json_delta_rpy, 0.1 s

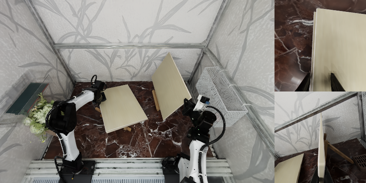R 307 -350 285, 99 16 -5, 13 -91 -39, 8. L 460 250 84, 44 18 -88, 42 -91 2, 35. Camera -119 -57 880, 64 0 -77, 0 -100 0

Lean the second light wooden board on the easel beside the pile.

{"right": {"position": {"x": -0.7, "y": -0.2, "z": -8.7}, "rotation": {"roll": 0.5, "pitch": 1.5, "yaw": -0.2}, "grip": 0.34}, "left": {"position": {"x": 0.4, "y": -4.7, "z": -0.7}, "rotation": {"roll": 0.1, "pitch": 0.0, "yaw": 0.2}}}
